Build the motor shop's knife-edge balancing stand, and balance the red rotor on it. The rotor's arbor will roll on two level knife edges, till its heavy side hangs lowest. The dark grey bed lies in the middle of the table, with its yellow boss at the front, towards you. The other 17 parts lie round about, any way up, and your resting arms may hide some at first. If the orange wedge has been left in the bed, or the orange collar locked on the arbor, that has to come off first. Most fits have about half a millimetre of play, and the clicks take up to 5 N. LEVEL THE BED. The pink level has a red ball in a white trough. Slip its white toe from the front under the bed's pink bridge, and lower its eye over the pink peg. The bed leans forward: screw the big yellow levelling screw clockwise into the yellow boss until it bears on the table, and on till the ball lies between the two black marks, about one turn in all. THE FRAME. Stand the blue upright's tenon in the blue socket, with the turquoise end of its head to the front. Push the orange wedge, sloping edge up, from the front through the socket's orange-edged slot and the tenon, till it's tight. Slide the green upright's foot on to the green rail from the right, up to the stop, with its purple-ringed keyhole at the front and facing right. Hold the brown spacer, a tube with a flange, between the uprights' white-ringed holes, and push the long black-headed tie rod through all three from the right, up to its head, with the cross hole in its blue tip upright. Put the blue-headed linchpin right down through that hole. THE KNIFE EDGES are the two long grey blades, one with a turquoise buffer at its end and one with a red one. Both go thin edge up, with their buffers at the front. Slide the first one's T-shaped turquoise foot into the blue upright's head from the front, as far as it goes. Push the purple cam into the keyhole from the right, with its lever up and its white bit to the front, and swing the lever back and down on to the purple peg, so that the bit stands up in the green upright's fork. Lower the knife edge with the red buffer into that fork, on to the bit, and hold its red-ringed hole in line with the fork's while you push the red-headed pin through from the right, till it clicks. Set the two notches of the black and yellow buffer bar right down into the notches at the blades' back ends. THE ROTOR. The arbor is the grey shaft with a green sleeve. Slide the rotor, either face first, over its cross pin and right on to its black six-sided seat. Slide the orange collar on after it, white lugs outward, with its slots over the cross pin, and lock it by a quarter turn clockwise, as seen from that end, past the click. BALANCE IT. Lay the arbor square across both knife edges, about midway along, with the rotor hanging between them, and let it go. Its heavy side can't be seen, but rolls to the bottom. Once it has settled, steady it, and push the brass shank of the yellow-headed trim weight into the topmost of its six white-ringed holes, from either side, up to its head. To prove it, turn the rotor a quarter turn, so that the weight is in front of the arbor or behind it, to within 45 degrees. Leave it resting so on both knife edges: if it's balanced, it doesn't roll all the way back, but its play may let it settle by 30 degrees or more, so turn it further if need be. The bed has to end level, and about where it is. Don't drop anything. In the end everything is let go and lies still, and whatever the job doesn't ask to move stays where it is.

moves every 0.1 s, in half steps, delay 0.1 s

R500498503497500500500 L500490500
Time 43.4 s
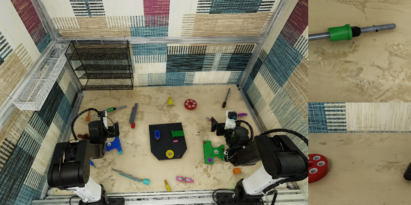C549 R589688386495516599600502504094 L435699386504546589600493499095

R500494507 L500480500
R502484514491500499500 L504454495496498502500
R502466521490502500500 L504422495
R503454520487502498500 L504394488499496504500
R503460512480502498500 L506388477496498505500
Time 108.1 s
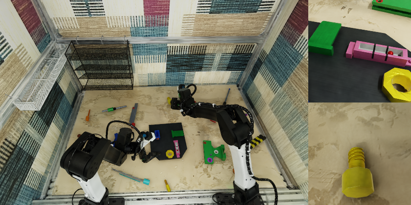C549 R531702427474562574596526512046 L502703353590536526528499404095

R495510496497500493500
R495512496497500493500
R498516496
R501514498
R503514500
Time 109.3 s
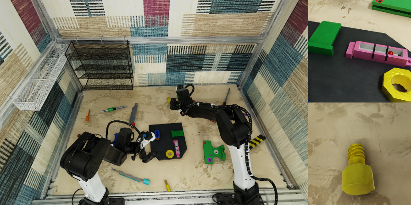C549 R530703427476563574597522512046 L502703353590536526528499404095

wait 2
R501500498500500507500
R503500500498498513500
R504500498496496522500
R505498496496494529500
R507500497495496528500
R506498502497496525500
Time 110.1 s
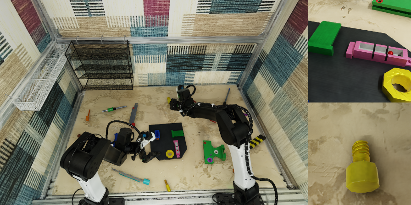C549 R530704426471563572595528513046 L502703353590536526528499404095

R495494511502498518500
R488502513502496514500
R484514523500498510500
R481520533501498508500
R480516538503498507500
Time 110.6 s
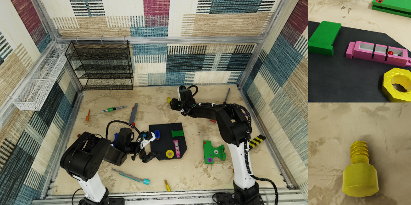C549 R529707428467563571593535513046 L502703353590536526528499404095

R481514536503498507500
R482510532503498507500
R486510527503498507500
R490506517501498506500
R492504514
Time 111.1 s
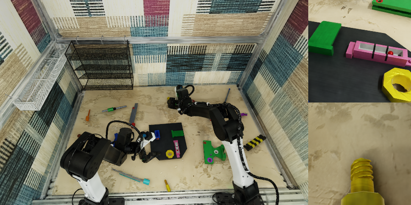C549 R526711435466562571593535513046 L502703353590536526528499404095

R495498511
R497496508
R498498503
hold
hold
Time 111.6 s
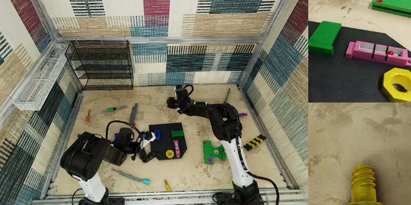C549 R526712436466561571592536514046 L502703353590536526528499404095

hold
hold
R502496504
R502496504
R503498502
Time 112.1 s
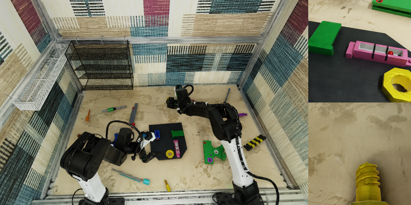C549 R525712436464561571592537515046 L502703353590536526528499404095

hold
hold
R500500500500502500470
R500500500500502500470
R500500500500500500482
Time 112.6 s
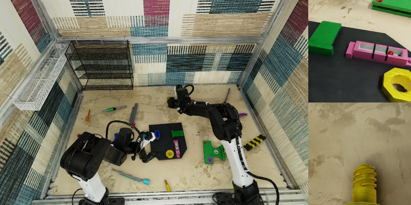C549 R525712436464561571592538514034 L502703353590536526528499404095

R500500500501500498482
R500500500501500498482
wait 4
R500500500500500500518
R500500500500500500518
R500500500500500500515
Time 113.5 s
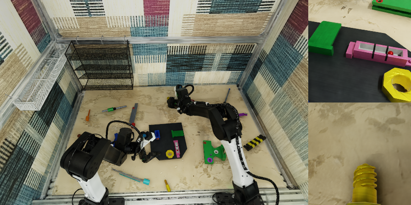C549 R525712436464561571592538514043 L502703353590536526528499404095

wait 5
R500502500501500496500
R500502500503498490500
R502504501504496481500
R503504502504494474500
R500506500505494469500
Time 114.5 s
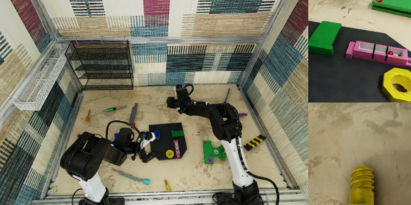C549 R526711437466561572593534515051 L502703353590536526528499404095

R497508498503492468500
R493512493503492465500
R494514491501490464500
R497514490500492463500
R499514492500492463500
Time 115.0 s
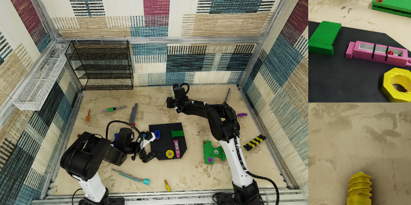C549 R526711438474563573596516520051 L502703353590536526528499404095

R498516496499494470500
R497520500499496477500
R498520499497496483500
R498520499497498488500
R496516499496498492500
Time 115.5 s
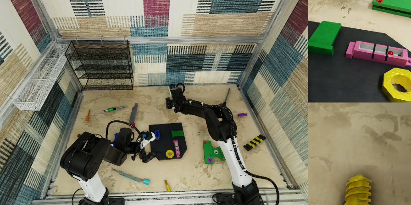C549 R526713439480564574597503523051 L502703353590536526528499404095

R494510501496498495500
R494506498496498495500
R496506495496500495500
R497506493
R496506492
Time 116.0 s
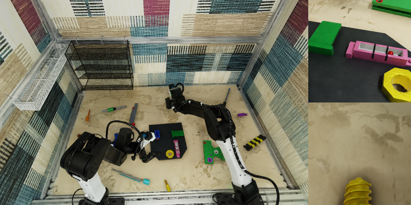C549 R526714440481564574597502524051 L502703353590536526528499404095

R496508492
R496506492
R495504494
R498502496
hold
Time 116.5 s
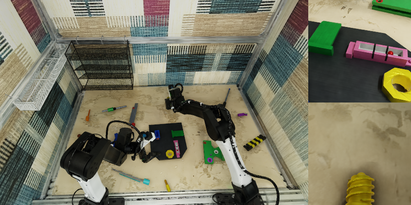C549 R525715439482566573597500524051 L502703353590536526528499404095

hold
R502498501500500500467
R502498501500500500467
R502498501500500500482
R502500501502500501487
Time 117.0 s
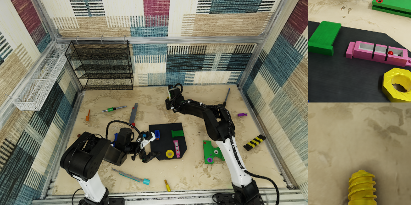C549 R525715439482566573597500524032 L502703353590536526528499404095

R500498503502500501487
R500498500502500501487
R499498502
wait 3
R499492502 L502498494504502505500
R499486502 L504496488506502509500
R498472496499498502490 L502494474513502519500
R494460491496498502490 L501494461519502528500
R483454468484498508490 L493504451521502535500
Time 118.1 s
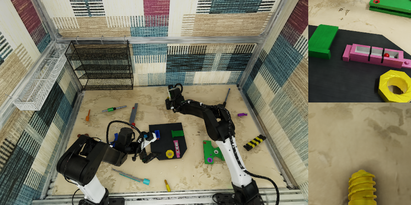C549 R525715439482566573597500524032 L503700352589537526526504404095

R471450445473498513490 L486518448518502540500
R459450409459500520490 L477532454514500539500
R449448382448500524490 L475536460510500537500
R448446364442502525490 L475538467507500532500
R454444356438506524490 L477534474506500526500
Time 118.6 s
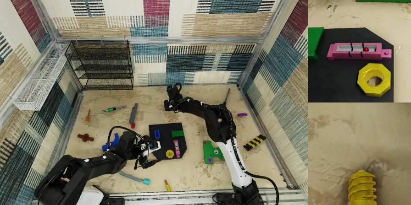C549 R521714428479578559597510522032 L503697343583548529521523405095

R466440352436510523490 L481530482503500520500
R476436349434514519490 L485524487501500516500
R485428346436518518490 L490520490500500510500
R490422343435520515490 L493514493500500507500
R497418337435522512490 L495512494
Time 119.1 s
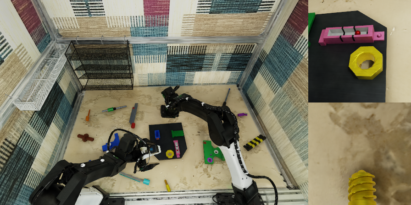C549 R514710404473592530596525509032 L501700341579553530519526405095

R502418334433522508490 L495510494
R510416329432524502490 L495508494
R515414328431526500490 L498506496
R522420329432526495490
R527428329431528492490
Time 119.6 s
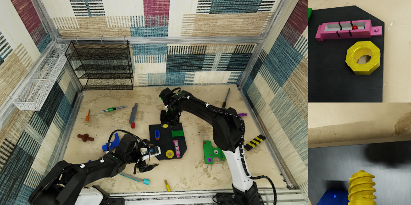C549 R513701379473596500595527487032 L500701340578555530518527405095

R531454330431530487490
R538482328428530483490
R540500339432528481490
R540504356440526481490
R529492395455522487490
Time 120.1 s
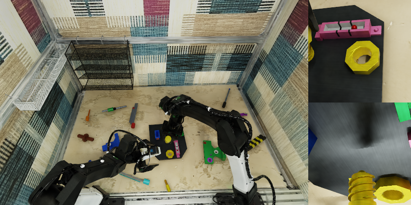C549 R516700354477593472593512465032 L500701340578555530518527405095

R521480424469516492490
R514474446478510496490
R514478453482506497490
R514482456482504497490
R516486457482502497490
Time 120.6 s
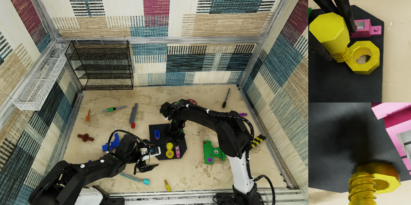C549 R517702348478591465590506458032 L500701340578555530518527405095

R516488457482502497490
R516488457482502497490
R516488457482502497490
R514488456481502496490
R513488458481502496490
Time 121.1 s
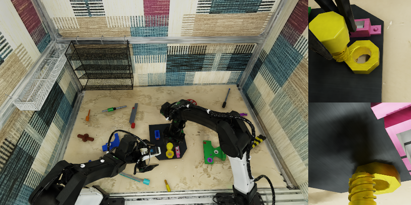C549 R517702348477591466590507458032 L500701340578555530518526405095

R516488457481502496490
R515488459482502494490
R515488459482502494490
R515488462480502493490
R515488462480500493490
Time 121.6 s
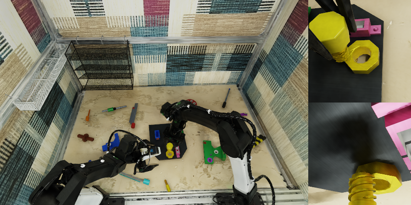C549 R517702348476591466590508457032 L500702340578555530518526405095

R515488462480500493490
R515490462482500494490
R515490462482500494490
R516492464483500493490
R507500507504498495490
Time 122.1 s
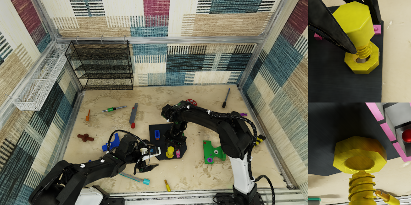C549 R519700340477586454590500456032 L500702340578555530518526405095

R498506540519500501490
R495510548523500502490
R494510545523498502490
R494510540520498502490
R498508530516498502490
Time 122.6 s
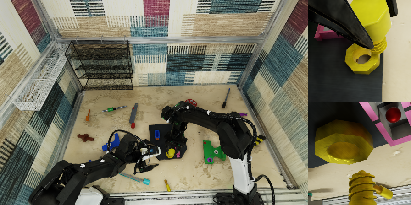C549 R519700339479586453590499457032 L500701340578555530518527405095

R500508520510500500490
R502504511
R500502503
hold
hold
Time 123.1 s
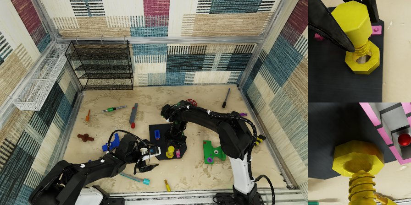C549 R519701343479589459590502457032 L500701340578555530518527405095

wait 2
R499500502
R498502503
R496506505
R498512503
R499514502
R499514502
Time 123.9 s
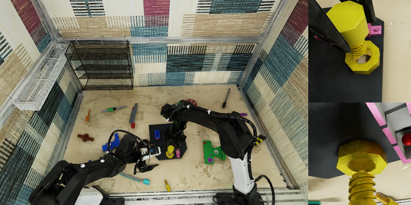C549 R518700343478589460590503457032 L500701340578555530518527405095

R499514502
R499514502
R499512502
R500508500
hold
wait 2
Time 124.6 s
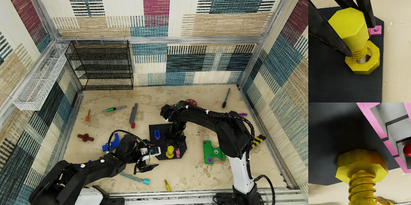C549 R518702344479589459590501457032 L500701340578555530518527405095

hold
R498500499
R498506499
R498512499502500501490
R500514497
R502518497
R505514494
R504512495
R504512498
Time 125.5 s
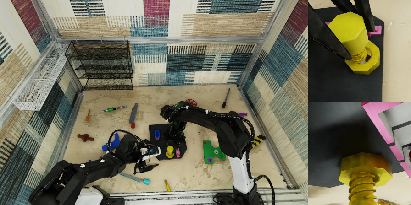C549 R518703344478588459590503457032 L500701340578555530518527405095

R504512498
R504512498
R503510500
R502508501
R502506501
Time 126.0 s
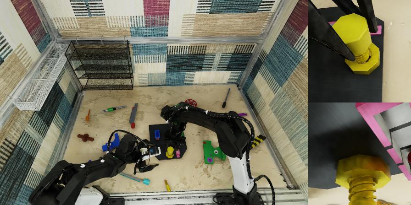C549 R518704343478588458590502457032 L500701340578555530518527405095

hold
hold
hold
R502504501501500498508
R502508501
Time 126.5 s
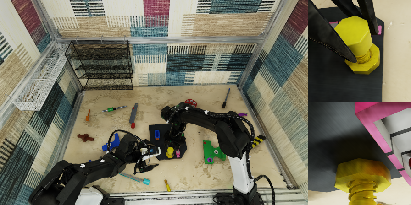C549 R518705343477588458590503457032 L500701340578555530518527405095

R500512503
R500516503498500499500
R500514503
R502512501
R502506501
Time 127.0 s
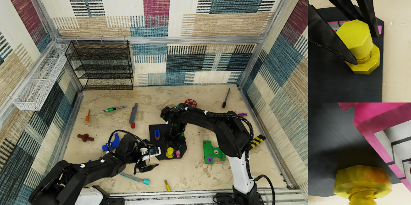C549 R518706343478588458590502457032 L500701340578555530518527405095

R502504501
R502504501
hold
hold
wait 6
R502500501500500500522 L500500500500500500460
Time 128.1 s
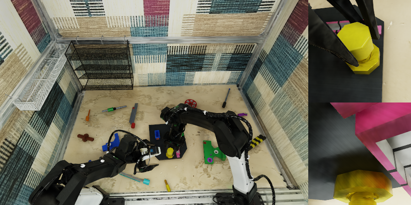C549 R518707343478588458590502457032 L500701340578555530518527405095

R502500501500500500522 L500500500500500500460
R500498497497500500513 L500500500500500500474
R499496492 L500500500500500500495
R497496490
R499496492
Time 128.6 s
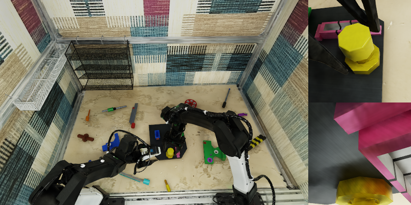C549 R518707345478589460590502457053 L500701340578555530518527405051

R499496492
R499496492
R497496493
R496496495
R498490499
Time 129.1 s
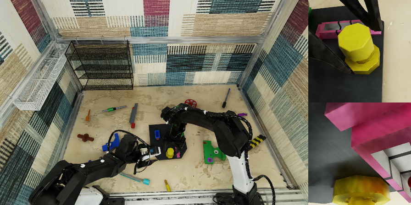C549 R519707344479588458590502457053 L500701340578555530518527405051

R499486504
R503472512
R505460521
R518450530509500504500 L503496502494496501500
R529446535514498508500 L505494506490494500500
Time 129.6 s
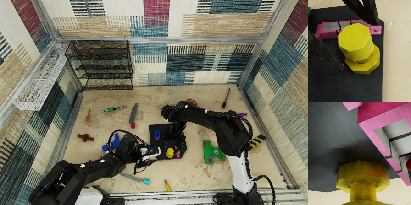C549 R519703345478588458590502457053 L500701340578555530518527405051

R551438542528494513500 L512486514476486502500
R563420553545490520500 L520478524465480504500
R577408558560486523500 L525466530456472506500
R582412561568484522500 L522468528451466509500
R584424561573484515500 L514480518446462513500
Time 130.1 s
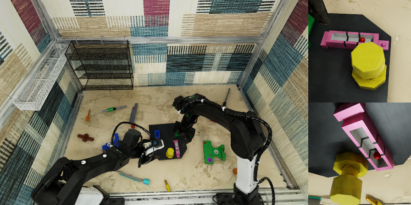C549 R530693352470591471590517460053 L504697344576559528525513404051

R587434558573484511500 L509488511442460515500
R588436556575484505500 L506498509442458515500
R591434555578486502500 L504502508444456516500
R591434551581486497500 L505508506446454517500
R592436547582488492500 L506508505449454520500
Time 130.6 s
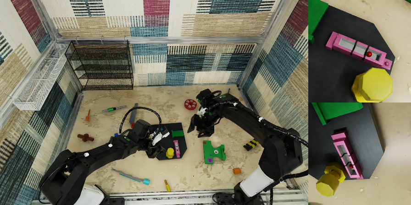C549 R548681357465594502591534476053 L509693347568570522544486411051

R593436542581490487500 L505506506450452521500
R594436541581492484500 L504506505452452522500
R594438538580494478500 L502506504455450522500
R594438533580496474500 L500508503455448524500
R592436527578498470500 L498506499459448527500
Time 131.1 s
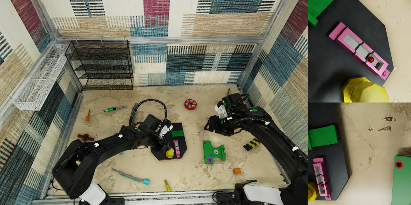C549 R566673358470588536594534493053 L513694349556581516566468432051

R593434525576502466500 L498504499460446528500
R588436522573504464500 L495504496463446528500
R586438520570506461500 L493506493463444530500
R575442519563508464500 L490506490467444533500
R568442519556508467500 L490506490468442534500
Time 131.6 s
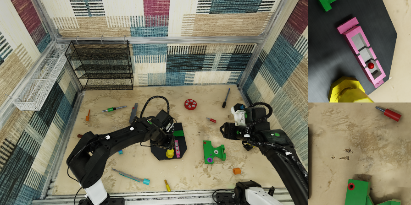C549 R583669355485576563598518503053 L517694349542590511586465462051

R551444522548508471500 L487504488471442536500
R542448523542508476500 L482504487473440537500
R531452525534506483500 L479504485476440537500
R526454526531508488500 L476502482478440538500
R518456526529508491500 L474502481481444540500
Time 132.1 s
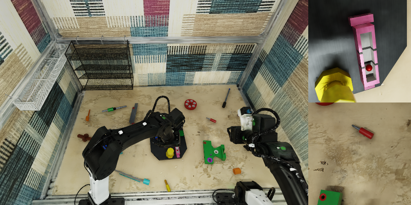C549 R589667354494568573600504504053 L521694348526596507596474496051

R514458525526506494500 L471500482484446540500
R514456525525506496500 L467500481488452538500
R512456524527506497500 L462500480490458537500
R511460523524506498500 L463498483494466533500
R509466519521504498500 L465498487495474528500
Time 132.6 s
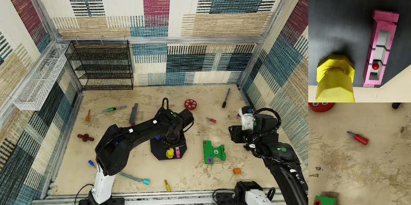C549 R591665355497564577600502503053 L522694347512599504596488524051

R506476516513504499500 L465498487497482525500
R503486512507502500500 L467498491496486522500
R501494506 L469498492499492519500
R499496502 L471498492499494519500
L473498493498496516500
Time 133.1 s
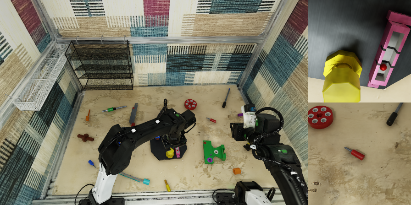C549 R591661357498558581600501502053 L522694346507600504594492533051

L473498493498498516500
L476498492498498513500
L479500492499500512500
L485500494499500509500
L492500497
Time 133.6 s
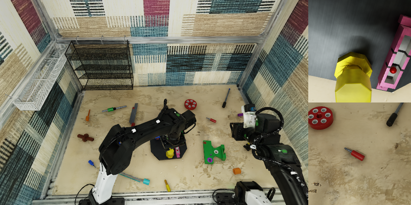C549 R591661357498558581600501502053 L519694345501600504594497534051

hold
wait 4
L503512500
L503524500
L501536498498502499500
L500546497
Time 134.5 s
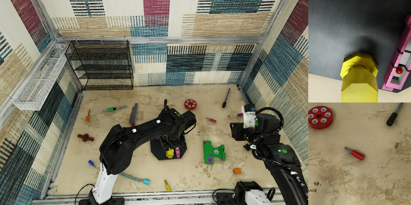C549 R591661357498558581600501502053 L518694345499600504594499534051

L500546497
L501542498
L501536498
L501532498
L501528498
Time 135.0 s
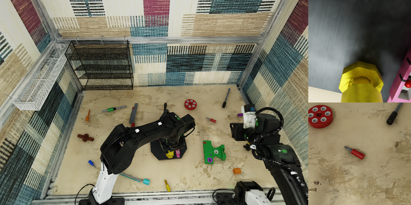C549 R591661357498559581600501501053 L518700345499600503594500534051

L501528498
L500530497
L498528496
L496524495
L495518496
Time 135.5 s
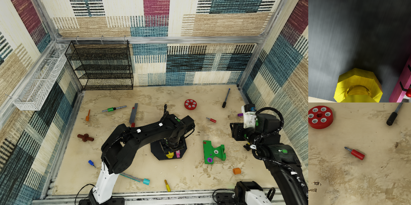C549 R591661357498558581600501501053 L519703345499600504594500534051

L496514495
L496512495
L496512495
L496512495
L495510496
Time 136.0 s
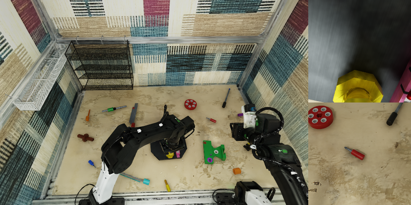C549 R591661357498558581600501501053 L519704345499600504594500534051

L497506498
L501504498
hold
hold
hold
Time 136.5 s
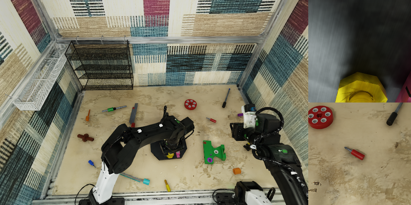C549 R591661357498558581600501501053 L518705345499600503594500533051

L500500500497500500468
L500500500499502502468
L500500500500502500482
L502500501500500500487
L500500503500500500487
